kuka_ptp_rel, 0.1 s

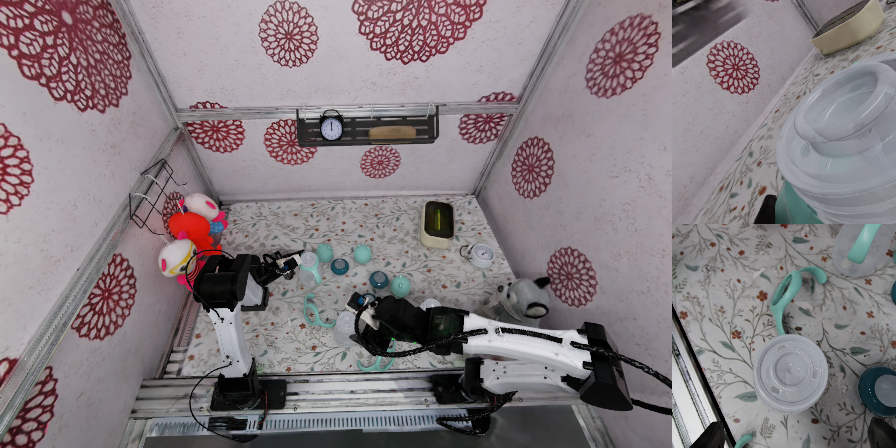R joints 68 65 46 -28 6 7, 131 -7 163, 35 60 -72, 87 -50 1, 80. L joints 0 121 34 83 52 41, 406 173 100, 61 -79 -3, -63 -46 -62, 9. Camera -138 54 895, 64 0 -76, -3 -100 -2

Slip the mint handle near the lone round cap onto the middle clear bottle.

R: GRIP(80.7)
L: PTP_REL {A1 0.02, A2 0.05, A3 0.14, A4 0.45, A5 0.03, A6 -0.27}
L: GRIP(28.3)
